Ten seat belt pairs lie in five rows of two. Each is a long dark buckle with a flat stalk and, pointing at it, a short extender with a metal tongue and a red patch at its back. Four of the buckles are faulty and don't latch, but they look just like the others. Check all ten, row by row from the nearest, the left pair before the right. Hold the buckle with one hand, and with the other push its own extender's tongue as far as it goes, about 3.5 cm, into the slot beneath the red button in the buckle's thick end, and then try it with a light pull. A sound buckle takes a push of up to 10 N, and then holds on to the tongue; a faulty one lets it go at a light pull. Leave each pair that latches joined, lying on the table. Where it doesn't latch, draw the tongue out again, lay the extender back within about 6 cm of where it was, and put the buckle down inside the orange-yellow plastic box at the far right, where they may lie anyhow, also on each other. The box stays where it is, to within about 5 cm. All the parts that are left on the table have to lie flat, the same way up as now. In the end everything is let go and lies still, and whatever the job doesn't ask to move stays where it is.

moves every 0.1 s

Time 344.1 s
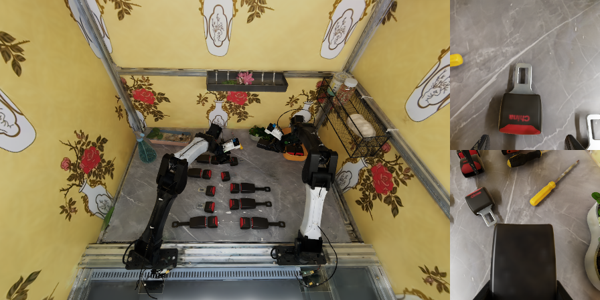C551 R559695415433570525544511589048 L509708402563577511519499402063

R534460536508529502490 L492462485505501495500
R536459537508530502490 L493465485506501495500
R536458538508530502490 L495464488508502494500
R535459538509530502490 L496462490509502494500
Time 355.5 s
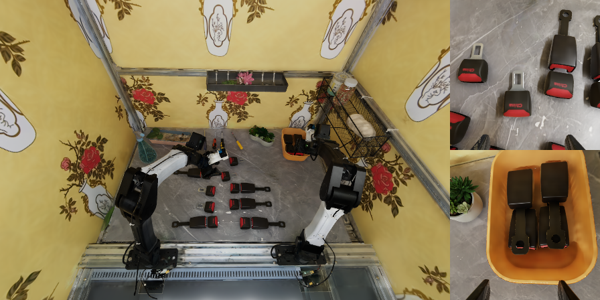C551 R602691409495578563598516487057 L494691374566574514517504402063

done
